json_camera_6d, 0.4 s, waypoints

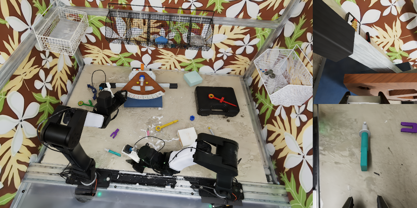R -131 266 850, -78 9 61, 35 -75 56, 30. L -180 -58 966, 36 -54 76, 66 -43 -61, 35. Camera 876, 3 -57 -82
{"right": {"position": [-0.131, 0.266, 0.850], "rotation": [-0.514, -0.652, -0.558, 0.349, -0.753, 0.558], "gripper": 0.030}, "left": {"position": [-0.180, -0.058, 0.966], "rotation": [-0.661, -0.723, -0.200, 0.660, -0.433, -0.614], "gripper": 0.035}}

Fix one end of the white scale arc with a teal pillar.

{"right": {"position": [-0.141, 0.255, 0.838], "rotation": [-0.451, -0.647, -0.614, 0.359, -0.762, 0.539], "gripper": 0.029}, "left": {"position": [-0.180, -0.058, 0.966], "rotation": [-0.660, -0.724, -0.200, 0.660, -0.432, -0.615], "gripper": 0.000}}
